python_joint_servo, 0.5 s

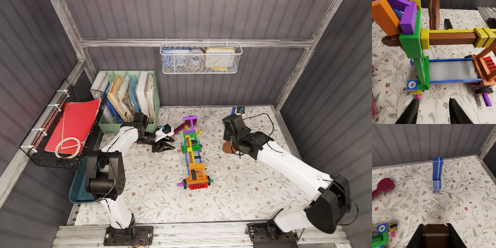R joints 34 85 73 -33 37 29, 383 -170 245, 80 -19 -57, -21 -98 2, 25. L joints -5 105 78 -51 58 76, 358 127 161, 5 -86 -51, -100 -5 0, 37. Camera -107 67 894, 63 -1 -78, -2 -100 0
right.servo_j([0.587, 1.480, 1.276, -0.583, 0.649, 0.502])
right.gripper.move(0.025)
left.servo_j([-0.087, 1.832, 1.366, -0.882, 1.007, 1.324])
left.gripper.move(0.037)

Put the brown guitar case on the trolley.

right.servo_j([0.708, 1.509, 1.342, -0.510, 0.560, 0.394])
right.gripper.move(0.000)
